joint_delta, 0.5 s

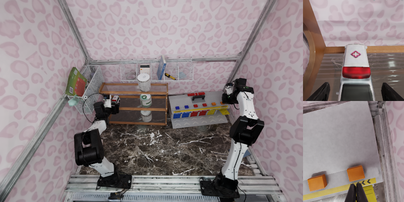R joints -16 129 130 -63 -7 -10, 529 -436 172, 47 -2 -88, -7 -100 -2, 0. L joints 18 91 51 20 20 6, 464 397 186, 94 -6 -34, -5 -100 3, 71. Camera -133 25 898, 66 9 -74, 8 -100 -5

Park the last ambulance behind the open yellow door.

R499488511525498500500 L494507514504487503494
